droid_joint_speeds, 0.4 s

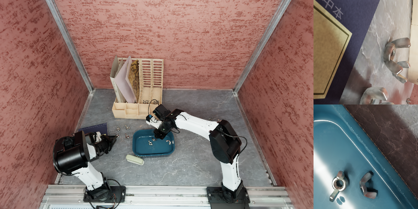R joints 46 116 89 -44 -11 -8, 298 45 76, 8 35 -93, 83 -55 -13, 23. L joints 25 96 17 30 47 -51, 302 311 16, 71 -47 -52, 45 -27 85, 16. Camera -135 51 896, 63 0 -78, 1 -100 0

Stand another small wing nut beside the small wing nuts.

[0.03, 0.13, -0.04, 0.17, 0.00, 0.04, 0.75, 0.24, -0.69, 0.11, -1.09, 0.11, 0.24, 0.82]
